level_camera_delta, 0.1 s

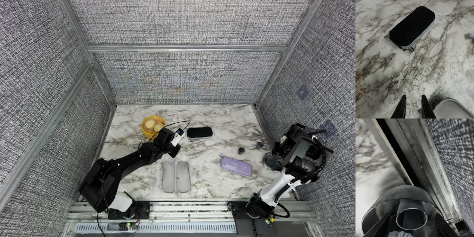R 593 846 399, 10 99 0, 87 -9 -49, 57. L -4 779 434, 50 71 50, 71 0 -71, 20. Camera 905, 0 77 63, 100 1 0

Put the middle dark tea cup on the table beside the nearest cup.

R499505499499500501494 L500500500500500500501
